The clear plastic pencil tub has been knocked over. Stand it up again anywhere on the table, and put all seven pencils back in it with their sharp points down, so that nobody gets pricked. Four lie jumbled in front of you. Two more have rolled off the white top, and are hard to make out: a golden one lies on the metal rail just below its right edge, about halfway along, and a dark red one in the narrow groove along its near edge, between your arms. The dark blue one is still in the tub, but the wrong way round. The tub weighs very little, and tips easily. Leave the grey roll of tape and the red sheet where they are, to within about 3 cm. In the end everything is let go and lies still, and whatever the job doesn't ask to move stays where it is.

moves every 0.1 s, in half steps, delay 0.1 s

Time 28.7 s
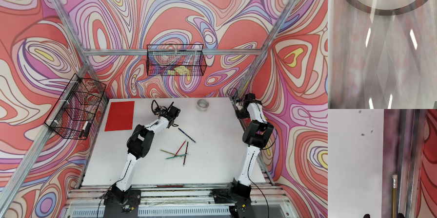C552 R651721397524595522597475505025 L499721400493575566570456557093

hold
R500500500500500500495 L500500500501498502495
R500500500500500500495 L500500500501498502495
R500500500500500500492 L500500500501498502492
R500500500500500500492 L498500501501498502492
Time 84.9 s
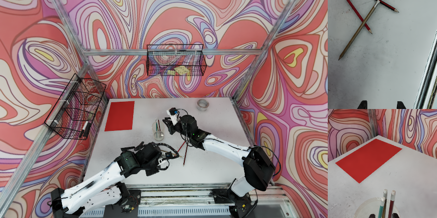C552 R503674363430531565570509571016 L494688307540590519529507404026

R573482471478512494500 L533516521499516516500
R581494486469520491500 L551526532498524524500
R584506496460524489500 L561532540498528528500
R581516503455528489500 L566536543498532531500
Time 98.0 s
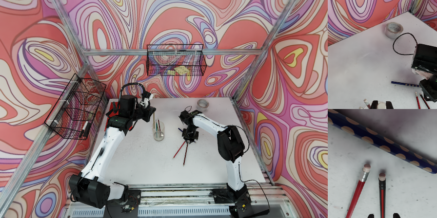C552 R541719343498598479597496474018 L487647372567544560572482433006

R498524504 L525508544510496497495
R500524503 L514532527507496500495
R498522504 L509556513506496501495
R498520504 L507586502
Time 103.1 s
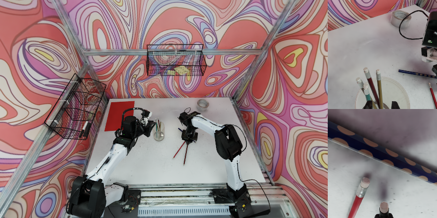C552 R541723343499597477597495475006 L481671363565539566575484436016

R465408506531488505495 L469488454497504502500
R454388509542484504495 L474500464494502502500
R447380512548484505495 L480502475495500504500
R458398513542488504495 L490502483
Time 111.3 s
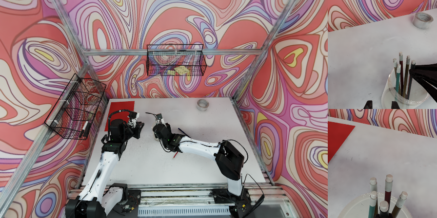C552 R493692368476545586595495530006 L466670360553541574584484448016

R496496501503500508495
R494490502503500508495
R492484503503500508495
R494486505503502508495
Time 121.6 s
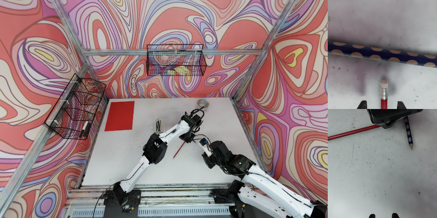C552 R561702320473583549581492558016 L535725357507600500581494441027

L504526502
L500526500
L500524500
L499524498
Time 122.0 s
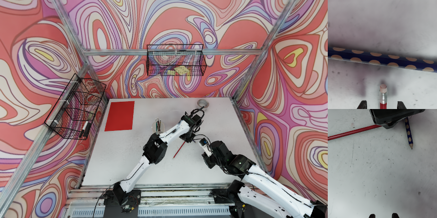C552 R561702320473583549581492558016 L536725358508600501581494441027

L498524497
L498524497
L496522498
L496516498
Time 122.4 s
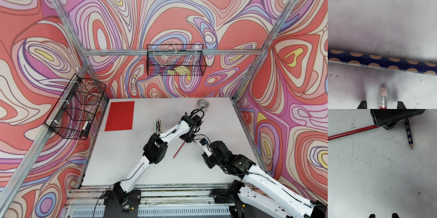C552 R561702320473583549581492558016 L536727358507600500581494441027

L499506498
hold
hold
R500500500500500500510 L500502500498500501474
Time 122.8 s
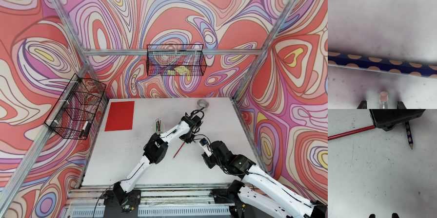C552 R561702320473583549581492558016 L536728358507600500581494441027

R498500501500500500510 L500502500498500501474
R498500501500500500506 L500502500500500500491
hold
hold
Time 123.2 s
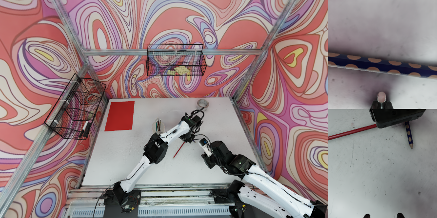C552 R561702320473583549581492558025 L536728358507600500581494441006

hold
L498496497
L496490498
L492476496
L490460493
R498500511498500501500 L476436488506498498496
R496504522496498501500 L461412481511498495496
R495502521 L467412485510498493496
R486496532497496502500 L473394497521496485496
R479490543498494504500 L474386504529494479496
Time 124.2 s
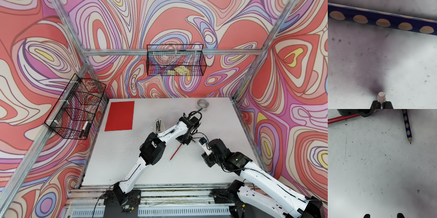C552 R562707321477587544581493558025 L531722353507600500581494442006

R477484554498496507500 L457388499531492478496
R472486560498494507500 L458376506536492474496
R469490562496492505500 L462374515539490472496
R466492565495492504500 L459376515539490472496
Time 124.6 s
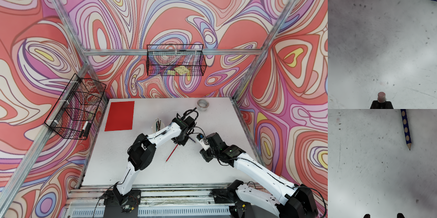C552 R561708329477590538581496558025 L521711349512599508582495443006

R472490550498492504500 L472402516532492476496
R469492550498492501500 L469404515534490478496
R467494554494492499500 L465402513534490478496
R462500563492492496500 L454392509535488477496
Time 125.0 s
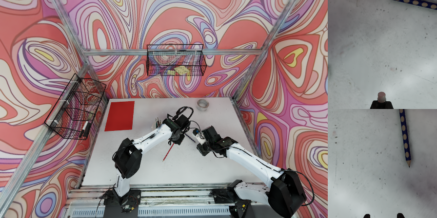C552 R557709336478591534579497561025 L516702348519596520584495445006

R473500547493494498500 L465398513531490478496
R475504543492494496500 L465394516532490476496
R471506546490494493500 L459398515532490479496
R464510559486494491500 L447396509534488478496
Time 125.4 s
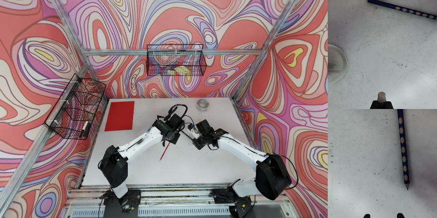C552 R552711345480593529578497563025 L509691348526592531585494448006

R473510542489494491500 L458406511530490480496
R477512536486494491500 L457402512532492479496
R475512538485494489500 L453402514533492481496
R466516552482492486500 L442398512535490480495
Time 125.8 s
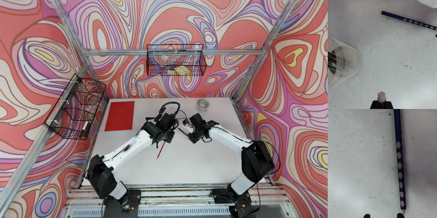C552 R547713354483596524577497564025 L502681348530586541587492452006

R476516535486494488500 L455408510531492482496
R481518529484494485500 L454406511533494481496
R482518530481494484500 L451406514533494481496
R473518544483494483500 L441406514533494481496
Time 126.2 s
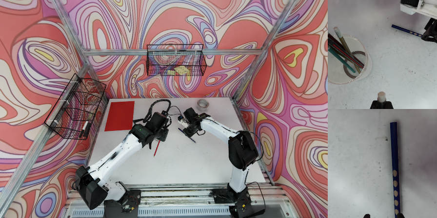C552 R542715363487598518575498566025 L494672349533579551589491456006

R481520529484494485500 L455410510531498482496
R489520513481494484500 L466414508530500483496
R492516506481494484500 L472426506528502484496
R488512511485494486500 L472432506527502486496
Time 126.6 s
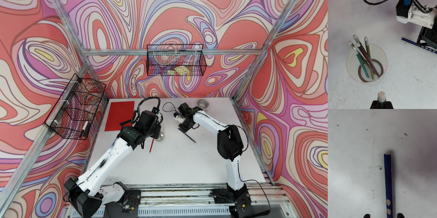C552 R538717371491599512574498567025 L487664351535572559591489460006

R494514505485494486500 L474434504525502487496
R496516495486494488500 L482432503525504487496
R499514491487494489500 L487438502523504488496
R499512491487496489500 L488442501522504489496
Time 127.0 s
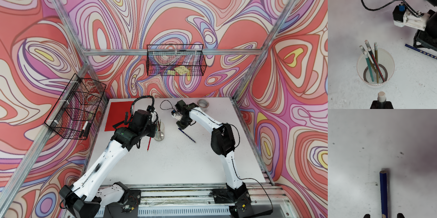C552 R536718375493599510573498568025 L483660351536569563591488460006

R498510494489496491500 L488444501522504489496
R496512495490496490500 L486444501522502489496
R497514492489496491500 L486442501522502489496
R499514491489496491500 L490444500520502490496
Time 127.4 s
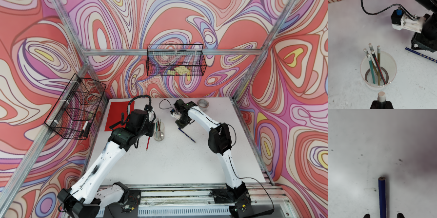C552 R535718377495600508573498569025 L481659352537567564591487461006

R501512487491496491500 L494446499521504492496
R503510483491496491500 L499450498520504493496
R503508483492496493500 L499450498520504493496
R501508484492496493500 L496452498520504493495
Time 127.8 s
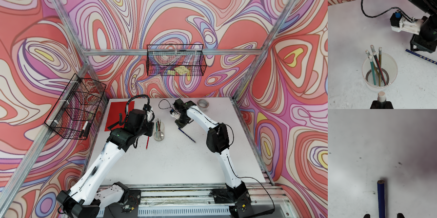C552 R535718377496600506573499569025 L480658352538566565591486461006

R499510486494496495500 L498452497520504493495
R501508487495498496500 L499458498515504494496
R500506490 L500474500510502497496
R501504494 L501492504
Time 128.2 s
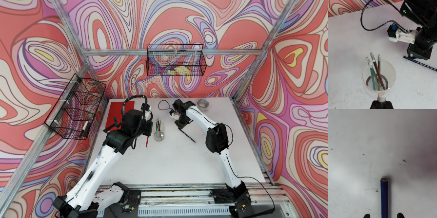C552 R534719376497600505572499570025 L480652351541560569590487459006

R503504498 L501498504
R502504499
hold
hold
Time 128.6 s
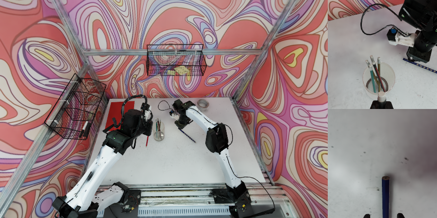C552 R535719375498600504572499570025 L480652352541559570590487458006

R500504500 L502498506503500498496
R500506503 L504494512506500495496
R500508503 L507486527516500491495
R498508504 L513482538523500488496
R496510505 L518474549534500482495
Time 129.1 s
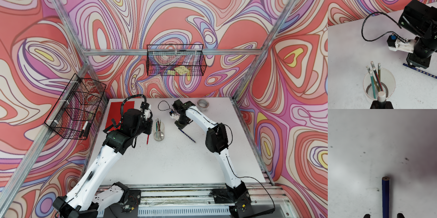C552 R535720375498600503572499570025 L480650355542554573590487458006

R495512506 L522464558544502478496
R494512509 L524456564550502476495
R493512510 L523448565554502476496
R493512510 L527450567548502477496
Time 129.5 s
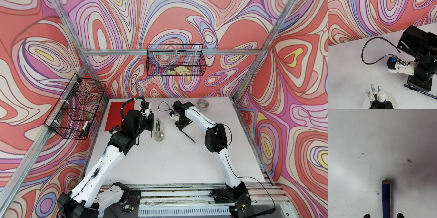C552 R535722375499600502572499570025 L483649363546535582589487456006

R491512511 L527458567543502481495
R491512511 L526472560531502485495
R491512511 L522488551523502488496
R491512511 L518510534515502494495
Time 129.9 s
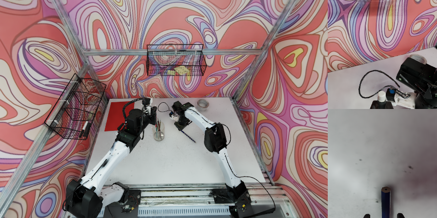C552 R534724376499600502572499570025 L487646373548519586588487453006

R493514510 L512530523509500496495
R493512508 L509558509505500496496
R493510508 L506574498
R495508506 L505560496
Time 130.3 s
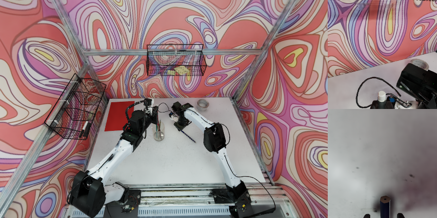C552 R534726377499600502572499570025 L487654375548516586588488453006

R495508506 L505558494
R496508505 L506556491508500497496
R495508504 L506560488505500496496
R495508504 L506566491
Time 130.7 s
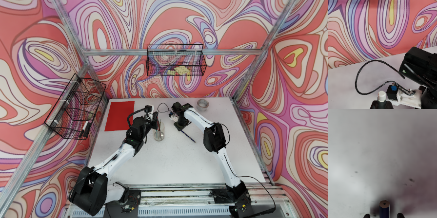C552 R534727377498600503572499570025 L487666373548517586588488453006

R497508502 L509554491505502496495
R497508502 L507546490506500495495
R497508502 L506536491506500495495
R497506502 L507526492506500495496
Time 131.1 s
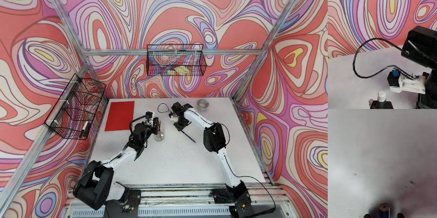C552 R534728377498600503572499570025 L487676372549517586587488453006

R497504502 L505520494505500496496
R497504502 L504520495
R497504502 L504522495
R498504501 L505524494
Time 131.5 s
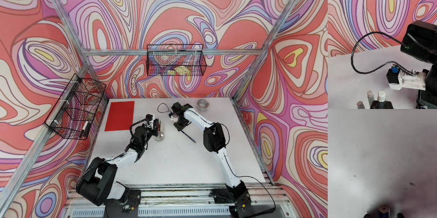C552 R533728377498600503572499570025 L487678371549514586587488452006

R498504501 L505522494
R499504498 L505522494
L504522495
L504522495
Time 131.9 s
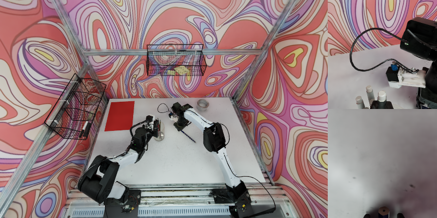C552 R533728377499600504571499570025 L487680371549514586587488452006

L504520495
L504514495
L504510495
L502512496
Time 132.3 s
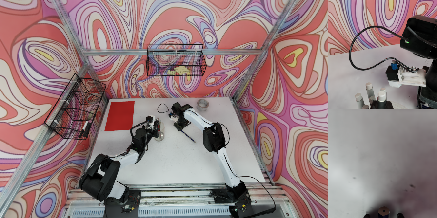C552 R533728377499600504571498570025 L487681371549513586587488452006

L502514496
L502512496
L502510499
hold
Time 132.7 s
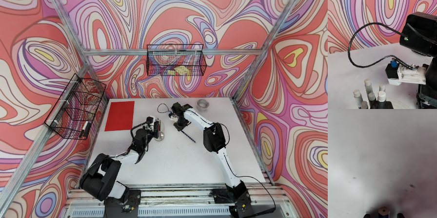C552 R533728377499600504571498570025 L488682370549514586587488452006

hold
hold
hold
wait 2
R500506500500500500475 L500500500500500500514
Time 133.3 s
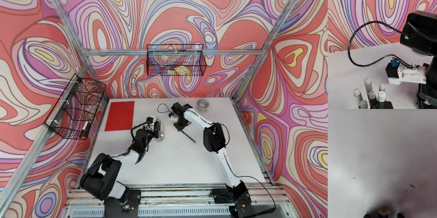C552 R533728377499600504571498570025 L488683371549514586587488453006

R500510500500500500475 L500500500500500500510
R502506499499500498491 L500500500500500500508
R502506499499500498494
R502500499499500498494 L499492498
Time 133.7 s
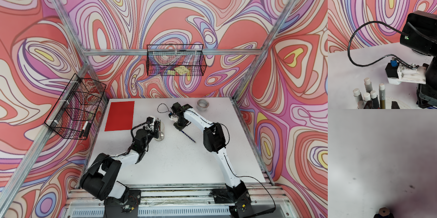C552 R533728378499600504571498570007 L488682371549514586587488453016

R500494497499500498494 L499486498
R502486496 L497468492
R504478495 L495452486
R504468495 L484432467
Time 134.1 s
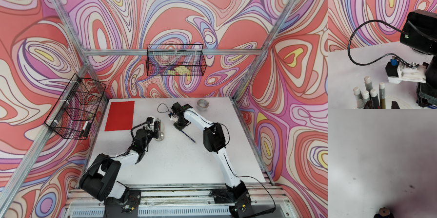C552 R533728378499600504571498570007 L487681370549515586587488453016

R502458493 L477426452
R500444490501500502493 L468440439
R497432492504500505493 L461464429
R495432494506500505493 L468500442489498505500
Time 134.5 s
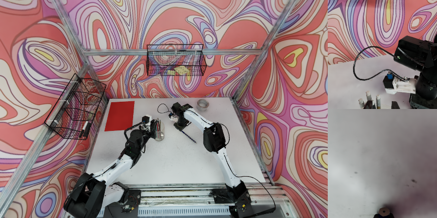C552 R534728376500600502571499570007 L483666361549507587587488452016

R487406489514502512493 L469518454486498508500
R477378485521502522493 L468522464486496508500
R477384489520502520493 L474522474488496507500
R466376495524502527493 L475516489492494506500
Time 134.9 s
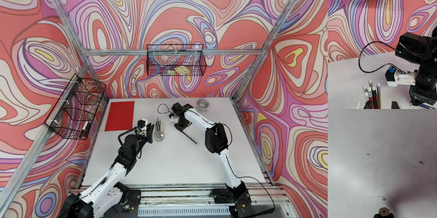C552 R533720372498600504571499570007 L480665354549510587587487452016

R462384493527504530493 L476516500492494506500
R464388482525504531493 L474516504494492505500
R459376481528502534493 L475512506495492504500
R452366488533502538493 L478508506495494504500
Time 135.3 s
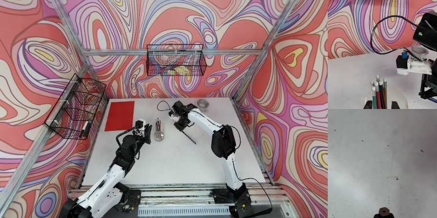C552 R529710369488598513572499570007 L477666355546512588589487455016

R453366487533504538493 L478508506495492504500
R454368484530504538493 L476508508497492502500
R454370481530504538493 L479506508497494502500
R457372482530504538493 L475506510497492502500
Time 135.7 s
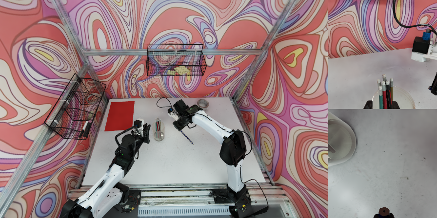C552 R523697366475594525572500569007 L474667356543512590590487459016

R457370479530504538493 L477506509497492502500
R457366479531502539493 L479506508498494501500
R457366479531502539493 L477504509498492501500
R459366478531502539493 L475504510498492501500
